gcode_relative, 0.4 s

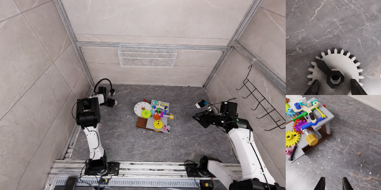R 258 -262 224, 58 45 -68, 62 -78 1, 26. L 491 343 19, 46 -16 -87, -32 -95 0, 46. Camera -119 83 849, 65 -1 -76, 1 -100 3

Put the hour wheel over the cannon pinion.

T1 G91 G1 X0.0 Y0.0 Z0.0 A0.0 B0.0 C0.0 S26.4
T2 G91 G1 X-0.1 Y2.4 Z0.2 A0.0 B0.0 C0.0 S46.3
